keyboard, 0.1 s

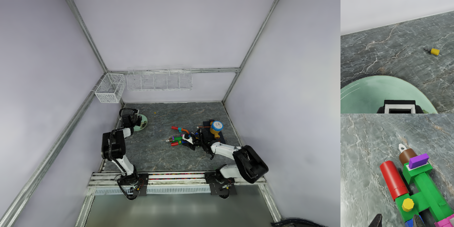R 100 817 347, -83 52 22, 24 -2 97, 29. L -295 787 582, 22 45 87, 96 6 -27, 24. Camera 889, -1 78 62, 100 1 0

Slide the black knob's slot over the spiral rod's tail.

L> d7 r2 s6 k2 e1 j2 x24
